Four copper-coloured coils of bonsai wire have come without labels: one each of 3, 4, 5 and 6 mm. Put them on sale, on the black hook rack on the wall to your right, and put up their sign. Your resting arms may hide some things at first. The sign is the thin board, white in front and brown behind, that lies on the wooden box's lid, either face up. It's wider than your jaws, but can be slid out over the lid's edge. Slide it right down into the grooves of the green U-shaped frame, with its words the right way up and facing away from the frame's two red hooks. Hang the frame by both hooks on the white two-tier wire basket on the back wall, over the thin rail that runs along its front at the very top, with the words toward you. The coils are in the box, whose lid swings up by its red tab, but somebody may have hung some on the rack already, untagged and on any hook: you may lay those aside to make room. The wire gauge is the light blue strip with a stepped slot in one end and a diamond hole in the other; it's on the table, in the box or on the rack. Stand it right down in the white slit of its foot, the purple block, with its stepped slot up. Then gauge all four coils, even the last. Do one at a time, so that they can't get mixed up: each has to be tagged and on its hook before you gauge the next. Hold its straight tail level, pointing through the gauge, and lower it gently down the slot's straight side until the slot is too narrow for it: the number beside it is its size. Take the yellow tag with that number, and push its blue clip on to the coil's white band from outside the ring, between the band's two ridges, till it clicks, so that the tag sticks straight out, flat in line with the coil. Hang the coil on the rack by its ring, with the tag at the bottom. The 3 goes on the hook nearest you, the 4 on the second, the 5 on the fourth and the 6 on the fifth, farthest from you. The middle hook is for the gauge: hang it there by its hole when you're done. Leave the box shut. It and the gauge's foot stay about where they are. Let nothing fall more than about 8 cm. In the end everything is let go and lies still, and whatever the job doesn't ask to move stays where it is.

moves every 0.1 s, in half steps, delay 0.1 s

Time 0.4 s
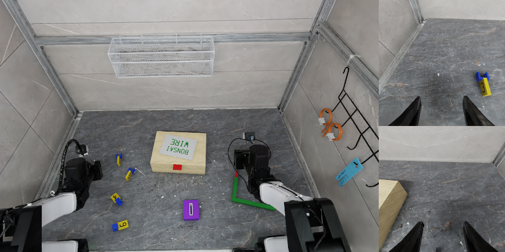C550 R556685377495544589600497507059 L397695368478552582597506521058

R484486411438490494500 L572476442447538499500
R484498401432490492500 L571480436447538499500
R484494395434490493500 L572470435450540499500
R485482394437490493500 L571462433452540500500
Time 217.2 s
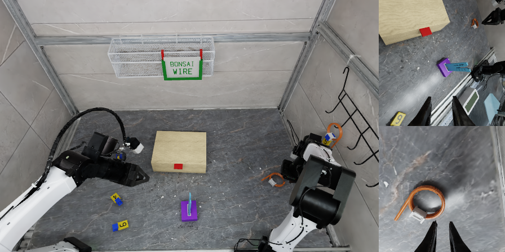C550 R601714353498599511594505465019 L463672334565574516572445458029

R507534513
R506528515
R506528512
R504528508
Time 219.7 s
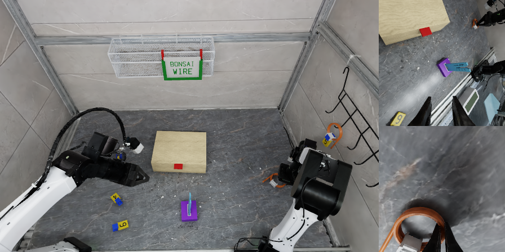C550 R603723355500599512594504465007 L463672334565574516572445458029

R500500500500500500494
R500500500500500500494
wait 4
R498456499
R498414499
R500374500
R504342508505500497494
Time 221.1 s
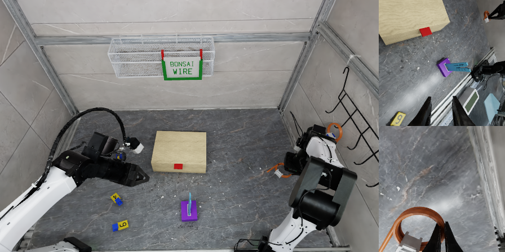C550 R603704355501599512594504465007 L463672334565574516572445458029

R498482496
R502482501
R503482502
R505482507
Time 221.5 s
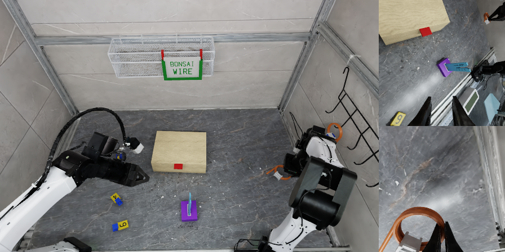C550 R602704354499600509594504465007 L463672334565574516572445458029

R505484507
R503488505
R503492502
hold
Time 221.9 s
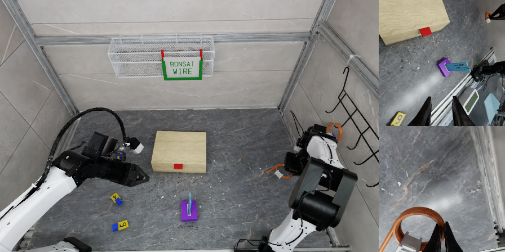C550 R602702354501599511594504465007 L463672334565574516572445458029

hold
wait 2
R474494487500504500494
R450488473500510500494
R427484460500514500494
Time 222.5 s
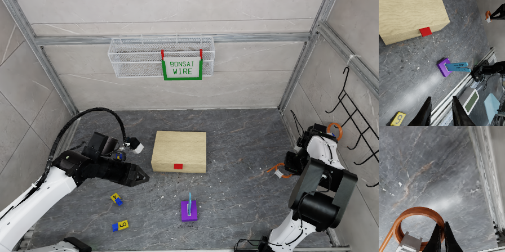C550 R600700354502599513593503464007 L463672334565574516572445458029

R416490449497516500494
R418496445494520501494
R421502445493522502494
R423502446492524501494
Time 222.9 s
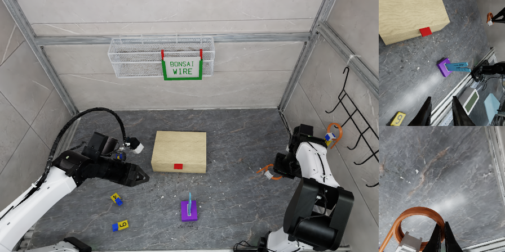C550 R587695348503599516592503460007 L463672334565574516572445458029

R424502445492526501494
R425502443492526501494
R426502442492526501494
R428502440490526500494
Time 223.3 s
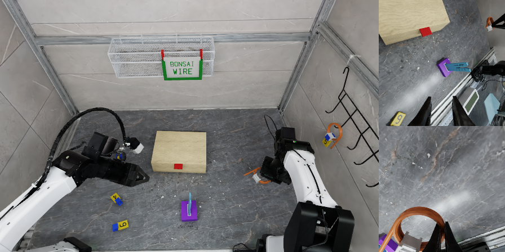C550 R573692342504599516588504453007 L463672334565574516572445458029

R431502443490528500494
R432504441488528498494
R435504441490530497494
R436504439490530497494
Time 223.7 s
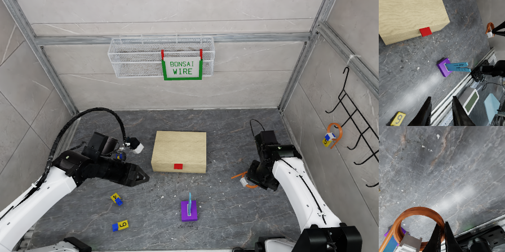C550 R560689336505599516585504447007 L463672334565574516572445458029

R438502440489532494494
R441502443489532494494
R443498447491532493494
R442490454495534493494
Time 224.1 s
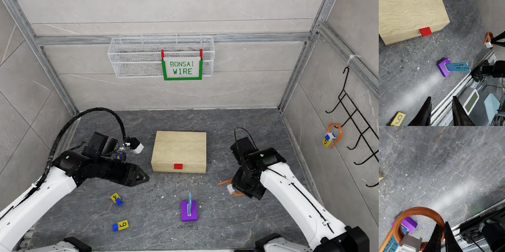C550 R547687327506599512581502441007 L463672334565574516572445458029

R440486457498534493494
R440488460496534492494
R441492458495534491494
R446492462496534489494
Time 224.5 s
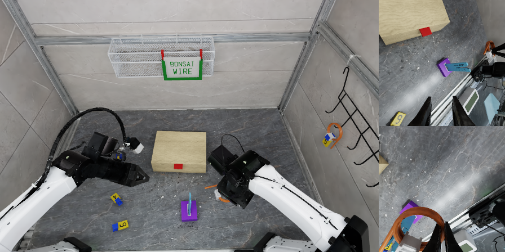C550 R534683320506599512575503434007 L463672334565574516572445458029

R453494466497530488494
R467496474497528488494
R476510481497524488494
R484518488497518488494
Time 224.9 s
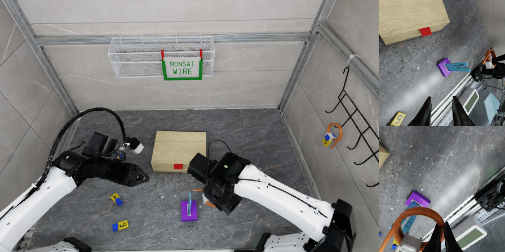C550 R525681315508599510568502427007 L463672334565574516572445458029

R487524490497514488494
R488522493499510489494
R488520496500508490494
R487520497499506492494
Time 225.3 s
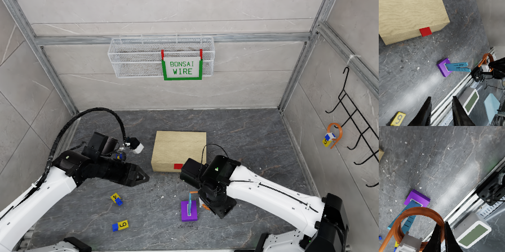C550 R523683313510599508565500424007 L463672334565574516572445458029

R488520498499506492494
R487520500501504493494
R488518498501504493494
R494516501501502493494
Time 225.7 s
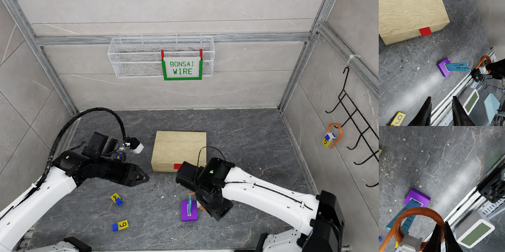C550 R521684312510599509564500423007 L463672334565574516572445458029

R499516502499502492494
R502514504499502492494
R503514502499502492494
R503514502499500492494
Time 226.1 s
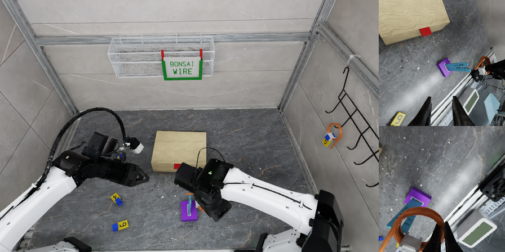C550 R520684312510599509563500422007 L463672334565574516572445458029

R503514502499500492494
R503512502499500492494
R503508502501500493494
R504504501
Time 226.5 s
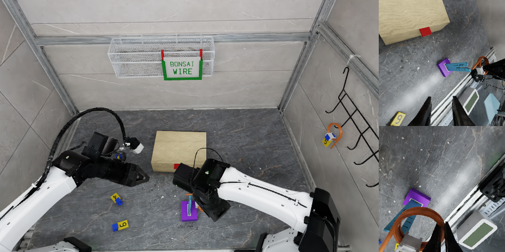C550 R520686312513599508563498422007 L463672334565574516572445458029

R504502501
R503500500
R504500498
hold
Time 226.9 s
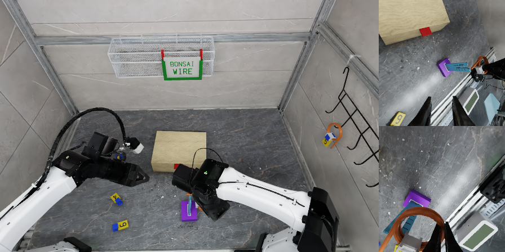C550 R520686312514599509563498422007 L463672334565574516572445458029

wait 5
R501506498
R500512497
R498518496
R495524496
R493524499
R492524501
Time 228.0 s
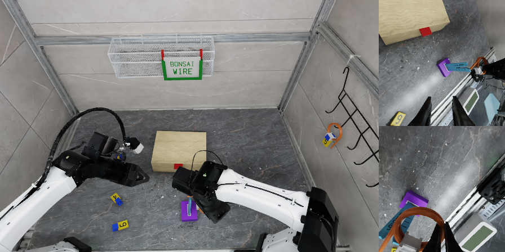C550 R521688311515599508563497422007 L463672334565574516572445458029

R490524503
R490526503
R490526503
R492526504
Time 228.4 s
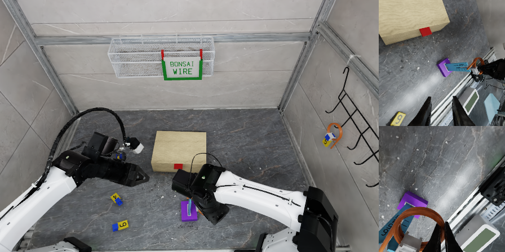C550 R520691311515598508563497422007 L463672334565574516572445458029

R492526504
R492526504
R493520502
R492520501
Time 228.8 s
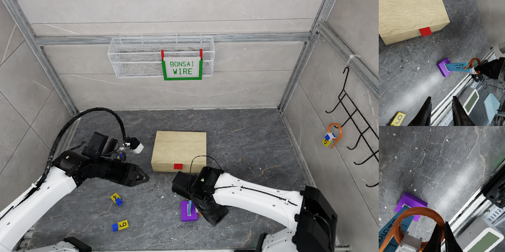C550 R520694311515598508563497422007 L463672334565574516572445458029

R492522501
R494520501
R494516501
R496510499
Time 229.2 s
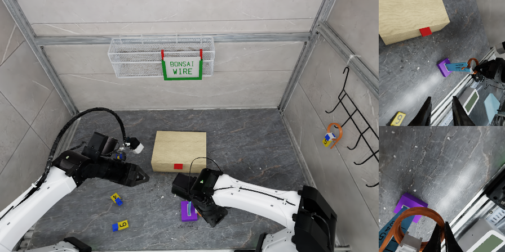C550 R520695312514599509563498422007 L463672334565574516572445458029

R498510499
R498510499
R500510500
R501508498
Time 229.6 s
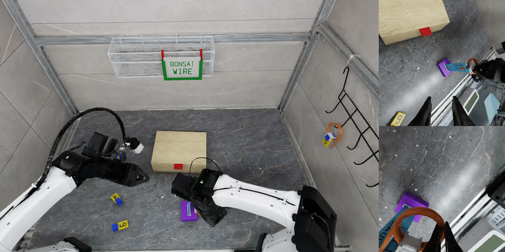C550 R519696312513599509563499422007 L463672334565574516572445458029

R504508498
R505506497
R507506495
R507506495
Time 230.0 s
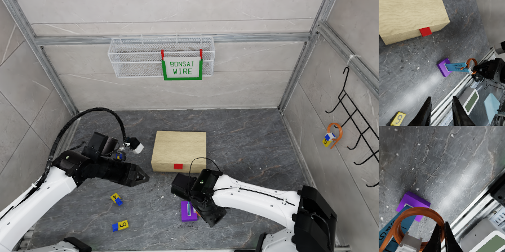C550 R518696312513599510563500422007 L463672334565574516572445458029

R507506495
R505504497
R505504497
R505502497
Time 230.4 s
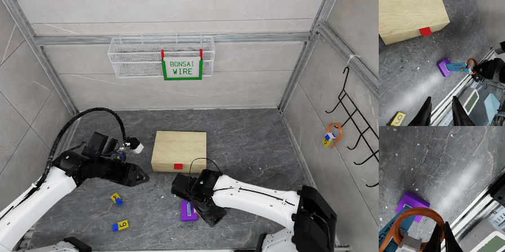C550 R519697312513599509563499422007 L463672334565574516572445458029

R504502495
R502502497
R502502497
R502500497
R502500497
R502500497
R502500497
R502500497
R502500497
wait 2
R504494498 L491516493498510512517
R506490499 L482530484498518522517
R506486499 L473544476497526533509
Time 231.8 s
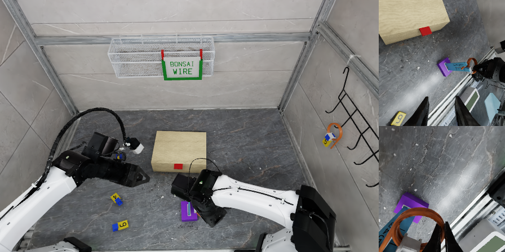C550 R519697311514599509563498422007 L462673333564576514572447456045

R504482501 L469550475497532539500
R508478499 L466552473498534542500
R513474500 L462554470496536543500
R519470502 L461554469495536545500
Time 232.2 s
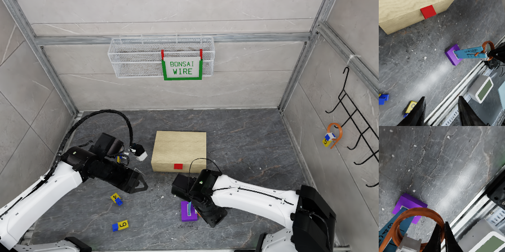C550 R520696311515598508563497422007 L459681329551586503573459446045

R524466501 L460552471497536546500
R530462501 L458552469497536546500
R532458502 L455552470497536546500
R521444509507498508494 L454552471494536546500
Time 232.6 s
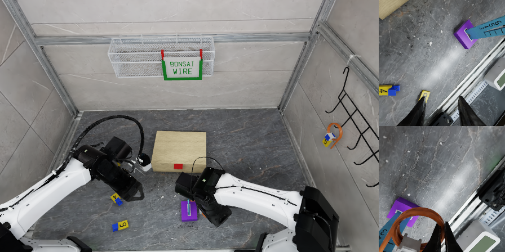C550 R525695310520598504562491422007 L455688325534594495569472433045

R516432515510498510494 L452556470493534548500
R500418526513494528494 L450558466493534548500
R483408538516490544494 L447558463493534548500
R472406544520486559494 L443560462491534549500
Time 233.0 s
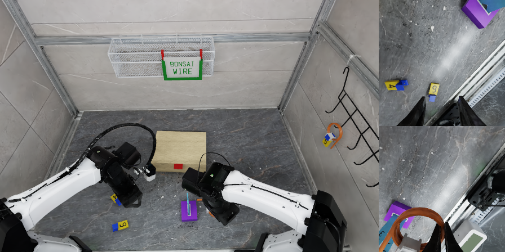C550 R530688311517599503561492422007 L451695322515598491561484422045

R463404547520482565494 L443560462490534551500
R457406548521478567494 L443558465490534551500
R449402551524476570494 L442556464490534551500
R445398556525476571494 L440554466492532552500
